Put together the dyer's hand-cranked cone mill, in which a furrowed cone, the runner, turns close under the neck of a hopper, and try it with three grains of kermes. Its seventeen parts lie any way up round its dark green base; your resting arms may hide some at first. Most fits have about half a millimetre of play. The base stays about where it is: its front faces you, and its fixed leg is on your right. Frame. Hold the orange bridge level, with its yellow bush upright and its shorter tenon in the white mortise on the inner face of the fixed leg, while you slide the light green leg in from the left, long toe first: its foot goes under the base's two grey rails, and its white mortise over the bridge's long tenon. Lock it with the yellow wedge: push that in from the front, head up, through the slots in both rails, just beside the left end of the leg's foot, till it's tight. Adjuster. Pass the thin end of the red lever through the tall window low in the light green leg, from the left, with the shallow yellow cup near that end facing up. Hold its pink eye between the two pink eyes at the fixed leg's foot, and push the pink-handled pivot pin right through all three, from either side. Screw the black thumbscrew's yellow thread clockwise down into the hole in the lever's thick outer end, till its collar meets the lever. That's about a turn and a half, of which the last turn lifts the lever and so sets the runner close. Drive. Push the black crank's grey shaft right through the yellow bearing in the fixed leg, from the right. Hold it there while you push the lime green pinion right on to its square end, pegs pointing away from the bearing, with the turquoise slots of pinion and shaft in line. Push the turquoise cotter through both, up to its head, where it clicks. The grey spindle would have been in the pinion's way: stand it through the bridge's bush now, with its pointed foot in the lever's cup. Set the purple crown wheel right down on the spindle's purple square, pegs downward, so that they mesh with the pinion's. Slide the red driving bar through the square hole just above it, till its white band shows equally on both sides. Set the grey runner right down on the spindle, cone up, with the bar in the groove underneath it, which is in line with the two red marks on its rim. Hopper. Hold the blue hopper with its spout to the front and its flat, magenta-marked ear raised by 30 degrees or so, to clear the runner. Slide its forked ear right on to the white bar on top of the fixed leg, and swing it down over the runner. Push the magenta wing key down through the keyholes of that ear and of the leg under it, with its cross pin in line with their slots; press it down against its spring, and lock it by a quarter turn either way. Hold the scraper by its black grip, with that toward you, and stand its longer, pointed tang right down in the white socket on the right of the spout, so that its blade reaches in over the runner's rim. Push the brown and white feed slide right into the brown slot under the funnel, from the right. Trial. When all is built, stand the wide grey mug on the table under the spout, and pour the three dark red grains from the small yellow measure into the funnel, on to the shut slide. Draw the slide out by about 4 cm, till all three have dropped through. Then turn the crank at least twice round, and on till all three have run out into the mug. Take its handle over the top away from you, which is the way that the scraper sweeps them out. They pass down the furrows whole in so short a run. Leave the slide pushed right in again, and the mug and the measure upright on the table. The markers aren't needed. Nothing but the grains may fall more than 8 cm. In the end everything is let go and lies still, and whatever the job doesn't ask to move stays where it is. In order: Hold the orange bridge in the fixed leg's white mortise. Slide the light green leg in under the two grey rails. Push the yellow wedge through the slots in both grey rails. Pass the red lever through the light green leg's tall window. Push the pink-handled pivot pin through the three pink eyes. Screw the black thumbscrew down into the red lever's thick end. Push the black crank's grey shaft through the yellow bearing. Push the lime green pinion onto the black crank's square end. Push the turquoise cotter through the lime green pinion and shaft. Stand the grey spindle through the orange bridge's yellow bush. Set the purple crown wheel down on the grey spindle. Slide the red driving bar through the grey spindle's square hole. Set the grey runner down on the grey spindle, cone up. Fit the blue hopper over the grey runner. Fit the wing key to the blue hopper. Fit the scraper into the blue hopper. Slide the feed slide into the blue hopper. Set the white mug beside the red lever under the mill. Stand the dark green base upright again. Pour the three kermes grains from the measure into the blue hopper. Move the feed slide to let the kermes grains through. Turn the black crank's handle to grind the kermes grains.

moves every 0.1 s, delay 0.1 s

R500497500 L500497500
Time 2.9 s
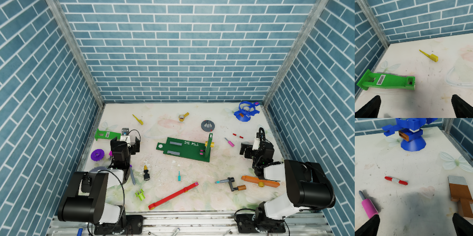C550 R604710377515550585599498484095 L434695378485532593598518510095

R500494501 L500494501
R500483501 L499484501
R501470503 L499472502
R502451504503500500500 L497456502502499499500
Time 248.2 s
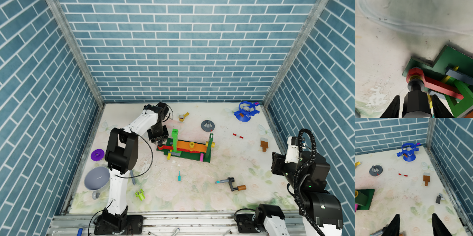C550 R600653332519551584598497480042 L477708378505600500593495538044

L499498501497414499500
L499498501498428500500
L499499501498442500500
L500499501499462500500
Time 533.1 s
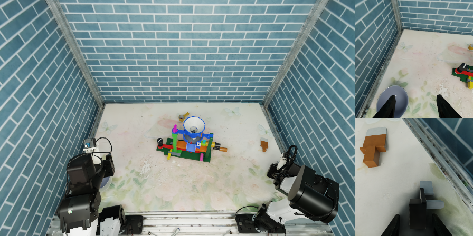C550 R634723348534568565590497456042 L428654331484552584598499519055

R502499501
hold
hold
hold
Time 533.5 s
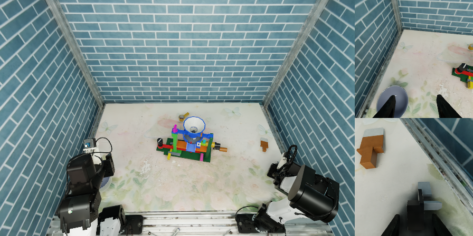C550 R634723348535568565589497455042 L428654331484552584598499519055

R500499501500499501460
R500499501500499501460
R499499501500499501479
R499499500501499500483
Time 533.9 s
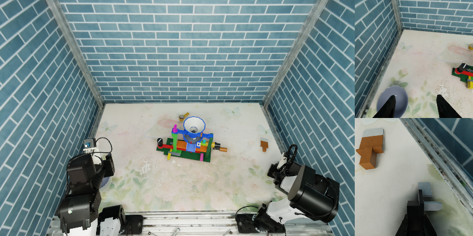C550 R634723348535568564589497455018 L428654331484552584598499519055

R499499500501499500483
R499499500501499500483
hold
hold
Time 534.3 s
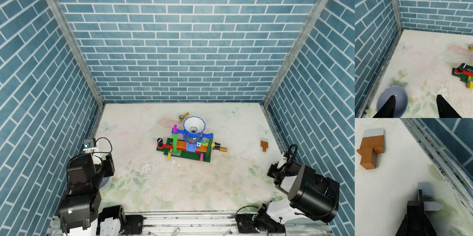C550 R634723348534568565589498455018 L428654331484552584598499519055

hold
hold
hold
hold
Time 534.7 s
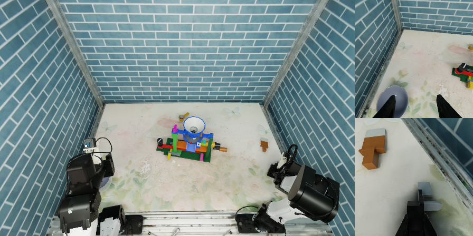C550 R634723349533568565590498456018 L428654331484552584598499519055

R500498499 L507495505500504499483
R499496499 L514491510500509499483
R499491499 L528485521499518497490
R498488498 L540484529497525495500
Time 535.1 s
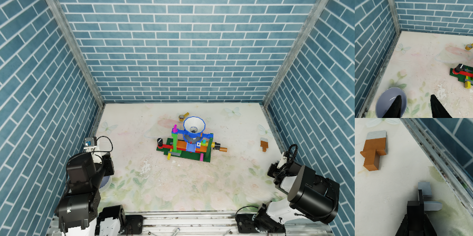C550 R634722349534567566590498456018 L430652332488552585599499514039

R497486497 L557480536497533493500
R496484498497498501490 L569477538497539491500
R490483499498495501490 L578474534499541490500
R485481500499492501490 L582472529500542489500
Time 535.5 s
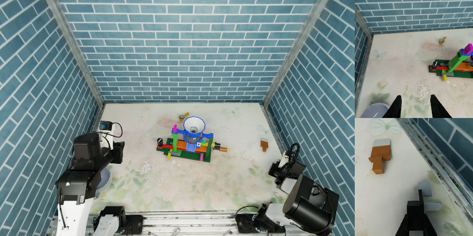C550 R633717348535566567590497456018 L443648341513557581599495488039

R469478503503483498490 L587474521500542488500
R456474507506475496490 L588476517499542488500
R445466516511467492490 L589479510498542487500
R439465519513462490490 L590481504497541487500
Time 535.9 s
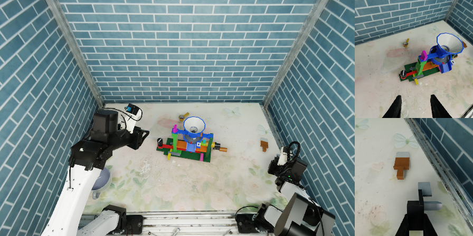C550 R626706351526558577596495471018 L471641351553558562582483445039

R436463524514459489490 L589485496496541487500
R436461527516459488490 L589484488497540487500
R435456526519458487490 L580487484497537487500
R436447527523459486490 L572491481496533488500
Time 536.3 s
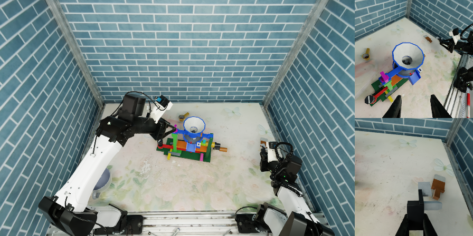C550 R606696358497545589598486510018 L499639352577555531553472420039

R436440523527459485490 L549494482496524491500
R434438518529459486490 L531495484496516493500
R434440508530460486490 L515494488498509494500
R434441501531461487490 L508494491499506495500
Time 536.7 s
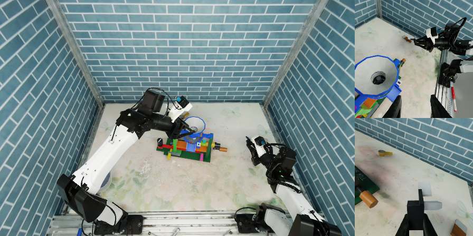C550 R585682364464527589584468544018 L513639349585551512533466412039

R435442492532461487490 L506495493499505496500
R436444486533462488490 L505497493499504497500
R438447480534462489490 L505497493499504497500
R439450475534463490490 L505497494499504497500
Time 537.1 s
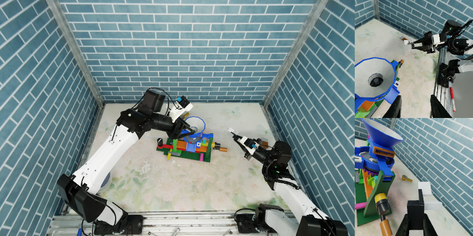C550 R564667362432509573557444560018 L514638349586550510531465411039

R439453477534464491490 L504498494499503498500
R439454479535466492490 L503499496499502498500
R442460485532470495490 L501500498
R445465489530474497490
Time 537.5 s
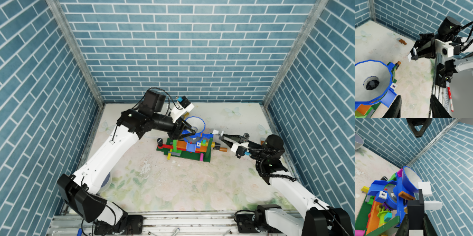C550 R544654354409497542528422555018 L515637347587548508527465411039

R459475494523482499490 L499503499
R472481498517489500490 L499503500
R487487501510495501490 L499503500
R493491503506498501490
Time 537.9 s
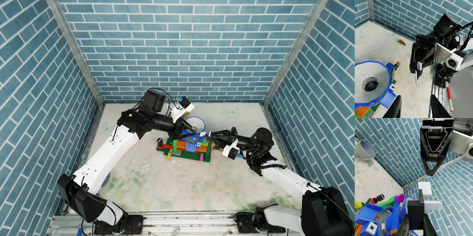C550 R531648350403492521516410542018 L515637347588547507527464410039

R496494505
R497495506
R497496506
R497496506
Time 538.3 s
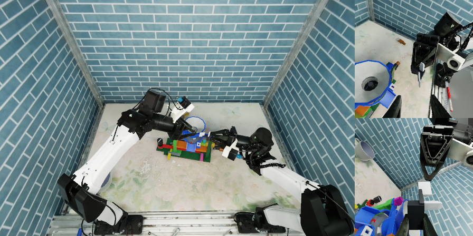C550 R530647350402491519516409538018 L515637347588548507527464411039

R498497505
R499499504
R500500504
R500501503
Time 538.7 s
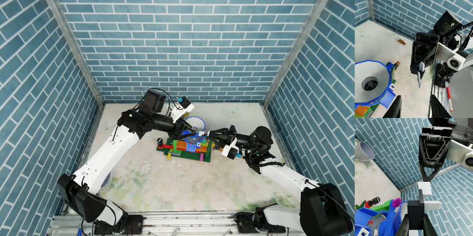C550 R529646350402491518515409537018 L515637347588548507527464411039

R500500503
R500501502
hold
hold
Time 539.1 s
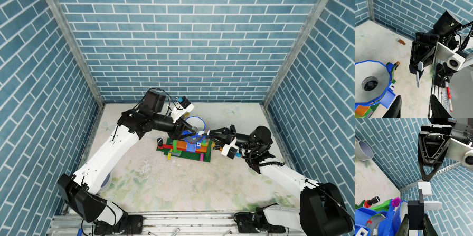C550 R529646351402491519516409537018 L515637347588548507527464411039

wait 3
L501502501
L503503501
L508505501
L514506501
